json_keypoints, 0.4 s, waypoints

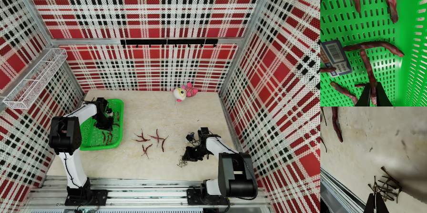R 185 -208 39, -3 57 -82, 8 -82 -57, 2. L 387 260 37, 2 -16 -99, -2 -99 16, 8. Camera -127 -70 878, 64 0 -77, 0 -100 0
{"right": {"points": [188.9, -276.1, 137.6, 184.6, -198.6, 45.4, 186.3, -216.8, 32.7]}, "left": {"points": [384.5, 278.9, 155.2, 386.4, 246.4, 38.8, 387.1, 273.8, 34.5]}}

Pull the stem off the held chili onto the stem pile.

{"right": {"points": [187.6, -276.3, 137.6, 182.8, -200.0, 44.5, 184.2, -216.5, 33.1]}, "left": {"points": [384.8, 279.0, 151.7, 386.4, 248.5, 35.0, 386.9, 272.1, 31.3]}}
